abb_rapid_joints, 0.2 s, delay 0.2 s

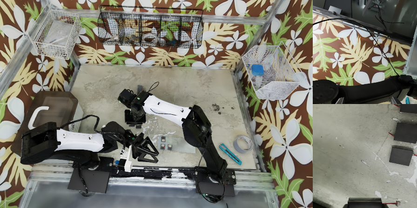R joints 62 125 109 -59 -7 51, 203 134 103, -2 28 -96, 20 -94 -28, 28. L joints -66 65 15 65 51 62, -1 -6 273, -46 -87 17, -33 -1 -95, 43. Camera -169 -16 926, 52 3 -85, 9 -100 2
T_ROB_R: MoveAbsJ [61.8,124.9,108.6,-59.0,-7.4,51.1], vmax, fine, tool0;
T_ROB_R: g_MoveTo 28.0;
T_ROB_L: MoveAbsJ [-65.7,64.7,15.0,65.4,51.0,61.8], vmax, fine, tool0;
T_ROB_L: g_MoveTo 42.8;

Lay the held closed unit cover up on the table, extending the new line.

T_ROB_R: MoveAbsJ [63.6,135.7,111.5,-64.5,1.1,57.1], vmax, fine, tool0;
T_ROB_R: g_MoveTo 14.7;
T_ROB_L: MoveAbsJ [-66.1,65.1,15.2,65.6,50.3,62.9], vmax, fine, tool0;
T_ROB_L: g_MoveTo 42.6;
